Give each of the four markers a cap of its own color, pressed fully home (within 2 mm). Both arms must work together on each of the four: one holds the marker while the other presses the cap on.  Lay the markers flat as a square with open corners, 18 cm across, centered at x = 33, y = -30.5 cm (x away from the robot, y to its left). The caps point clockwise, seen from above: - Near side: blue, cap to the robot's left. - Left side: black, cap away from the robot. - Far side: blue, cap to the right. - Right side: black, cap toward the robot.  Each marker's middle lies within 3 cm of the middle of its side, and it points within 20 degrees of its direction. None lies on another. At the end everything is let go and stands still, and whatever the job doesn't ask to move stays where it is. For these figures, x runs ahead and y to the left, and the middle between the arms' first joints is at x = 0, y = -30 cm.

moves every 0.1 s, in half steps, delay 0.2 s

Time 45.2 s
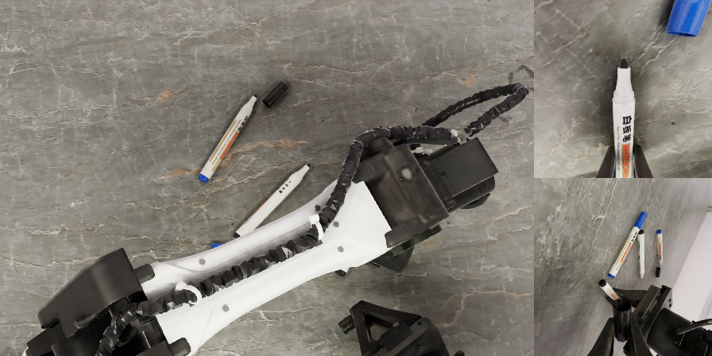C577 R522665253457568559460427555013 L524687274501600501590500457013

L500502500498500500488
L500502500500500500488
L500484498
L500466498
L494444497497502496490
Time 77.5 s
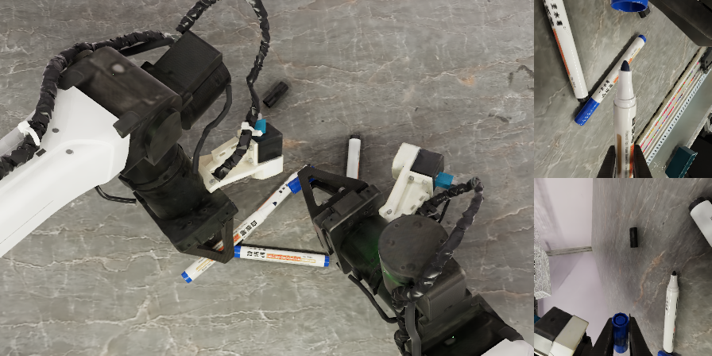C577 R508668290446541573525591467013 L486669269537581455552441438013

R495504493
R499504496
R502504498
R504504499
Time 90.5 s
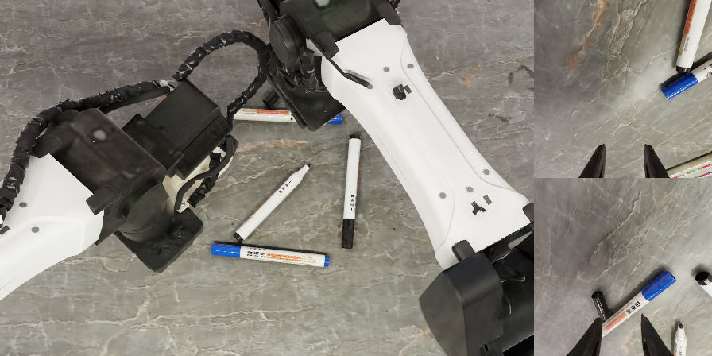C577 R508679316494599511562512422035 L468674275499600495572497430033

R466508533517472504500 L501490504510500497500
R464508531515478504500 L501494504
R465508529515482504500
R468496530515486506500 L498504500
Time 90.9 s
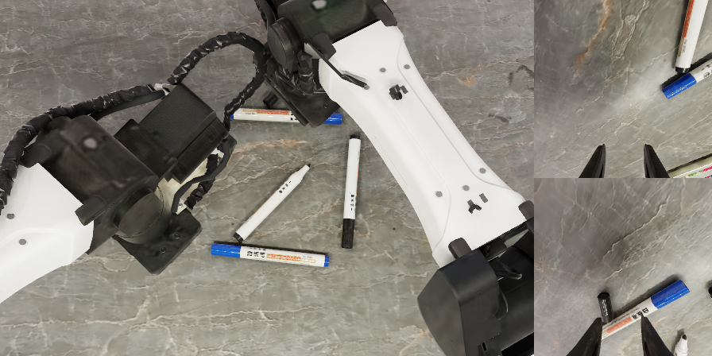C577 R507682317494599511569513428035 L468673275501600500572499430033

R470484530517488508500 L498504498
R474482530517490508500
R473484528515492508500
R475484527515494506500
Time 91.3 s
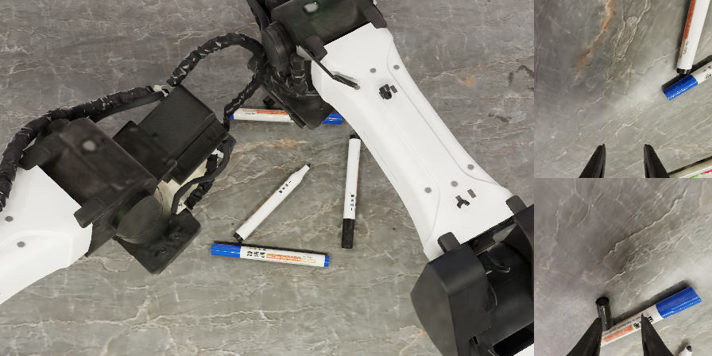C577 R506683318493599511571513431035 L468673275501600500572500430033

R475484525515494506500
R479484523513494506500
R484490518511496505500
R492492513506498503500
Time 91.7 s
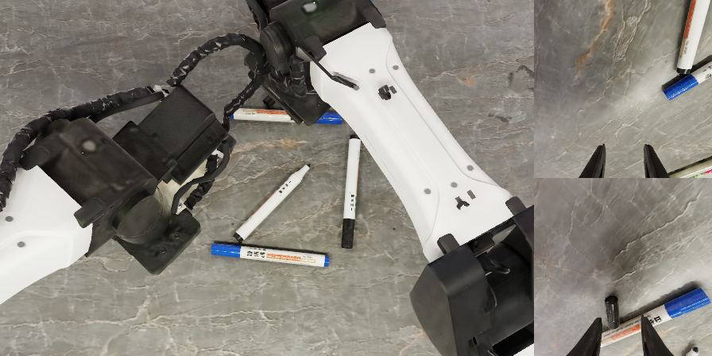C577 R504682319491598515572517433035 L468673275501600500572500430033

R497494508
R498494502
R502500500
hold
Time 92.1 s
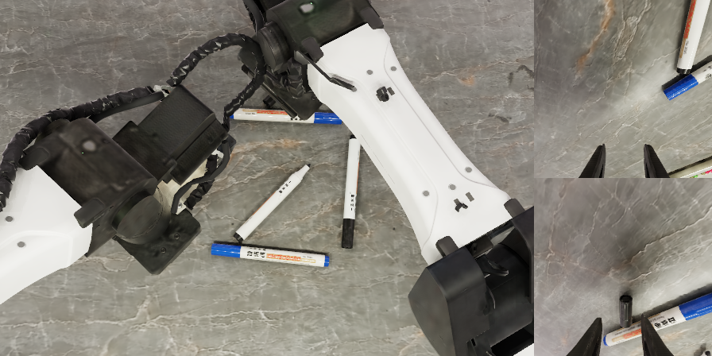C577 R502681321489598518573520434035 L468673275501600500572500430033

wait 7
R502508500500500498492
R500514500500500498492
R500522502500500498495
R500528502
R500530502
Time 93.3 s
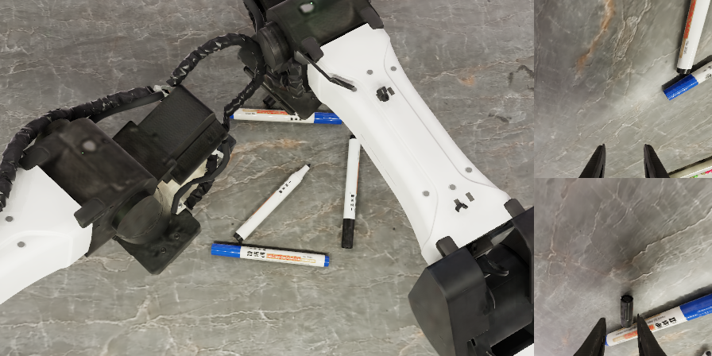C577 R502681322489598518573520434028 L468673275501600500572500430033

R500530500
R500532502
R500530500
R500528500
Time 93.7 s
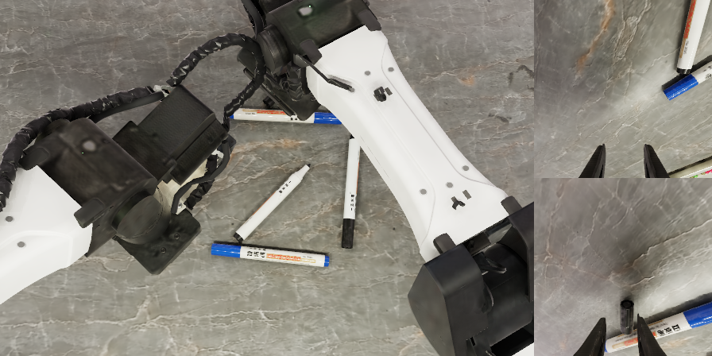C577 R502684322489598518573520434028 L468673275501600500572500430033

R500528500
R502524500
R500520500
R500516500
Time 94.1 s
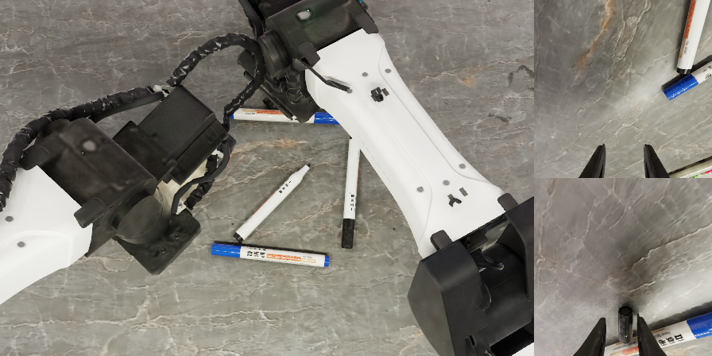C577 R502686322489598518573520434028 L468673275501600500572500430033

R502516498
R502516498
R502516498
R500514498
R500510500
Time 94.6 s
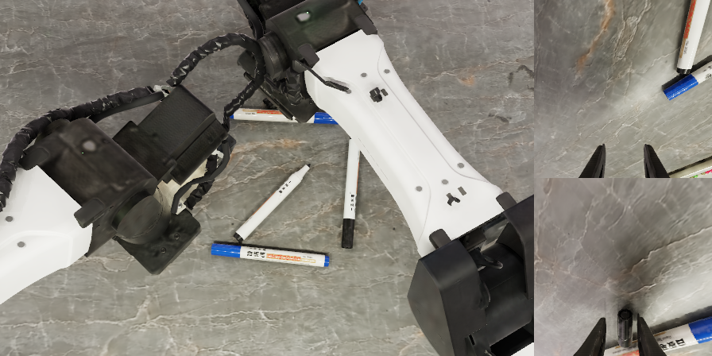C577 R502687322489598518573520434028 L468673275501600500572500430033

R502506498
R502502498
R502502500
hold
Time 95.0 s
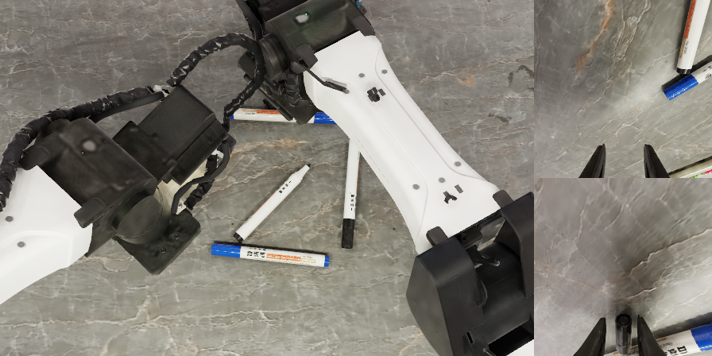C577 R502687322490598518573520434028 L468673275501600500572500430033

R500502500500500500472
R500502500500500500473
R500500500500500500488
R500498500500500500488
R500498500500500500488
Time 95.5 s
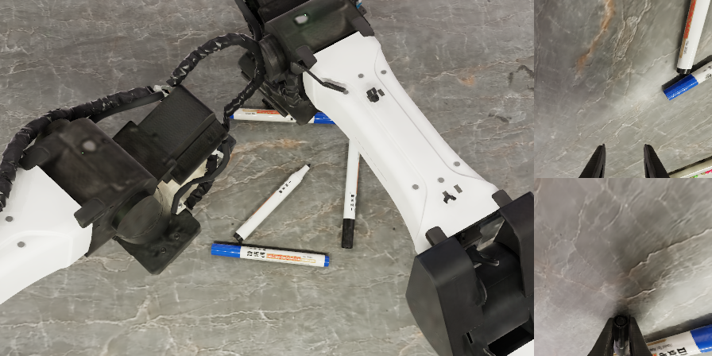C577 R502687322490598518573519434013 L468673275501600500572500430033

R500480500
R500462500
R503440496503502504490
R505420493507502507490
R517412478512504513490
R526392468521506521490
R530382468530508528490 L517502506
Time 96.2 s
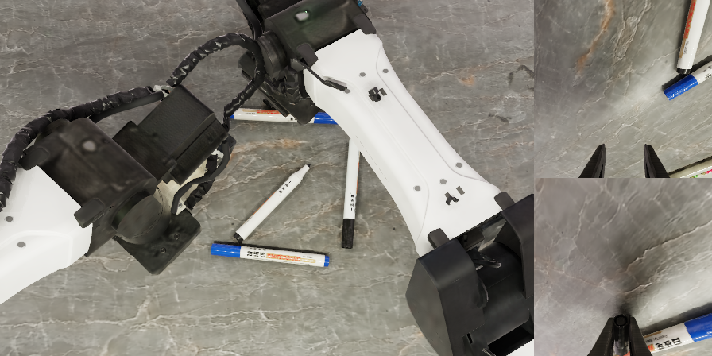C577 R504686319491598516573517434013 L468673275501600500572500430033

R523382479537510536490 L536506509
R524402487539512537490 L552508515
R528420486537512537490 L563512518
R526430486537510537490 L561516518
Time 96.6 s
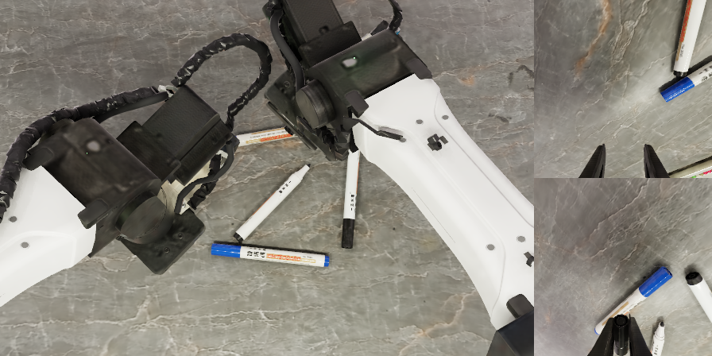C577 R512676306483595525569530434013 L472673276501600500571499430033

R521430489539510537490 L559516517
R515428492541510537490 L559516517
R513428494543508537490 L557516517
R512430498543508535490 L550518516
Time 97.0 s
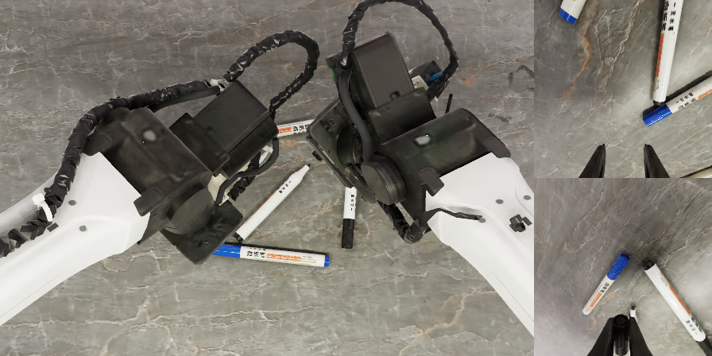C577 R518674298474590536561544434013 L482675279502600501571499430033

R512430500543508535490 L546518512
R509430505541508535490 L542518511
R509430505541508535490 L539518509
R507430507543508535490 L537520507
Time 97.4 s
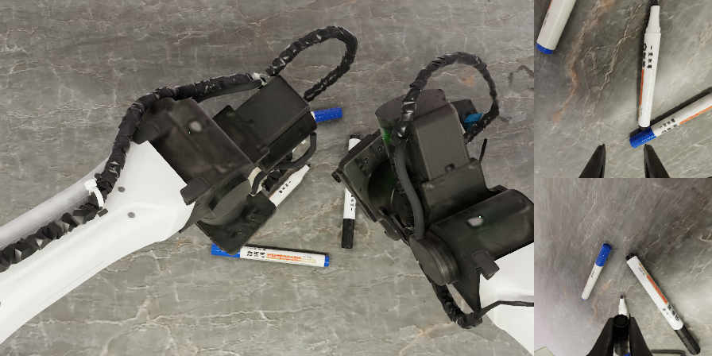C577 R523672293468582547554557438013 L488676281502600501571499430033

R507432505543508533490 L535522507
R505430507543506533490 L531522506
R503428510540506531490 L529522506
R498430518536504526490 L521518503
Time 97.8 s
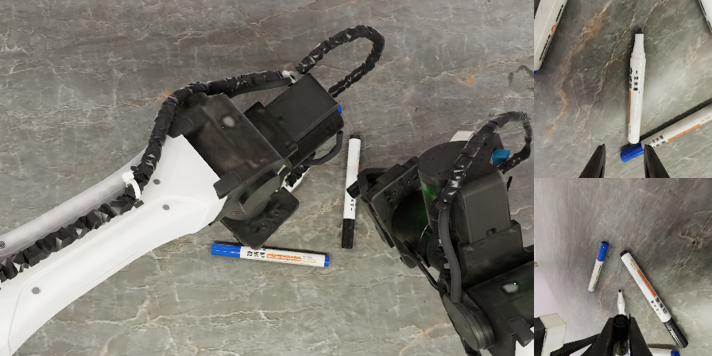C577 R526671288462571559544570444013 L494678282502600501571499430033

R496432519531502522490 L519518504
R498434516529502520490 L517518504
R501438510527502519490 L519518504
R503438508524502517490 L514518502
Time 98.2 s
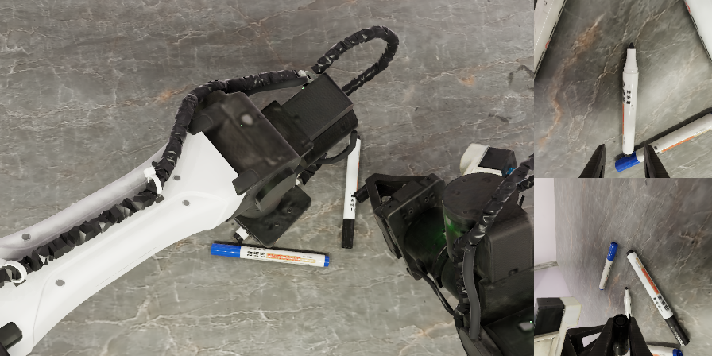C577 R527669287459565565539576448013 L495679283502600501572499430033

R501438510524500517490 L510514501
R501442510522500515490 L508514501
R499446510520500514490 L506512501
R496450513518500512490 L506512501
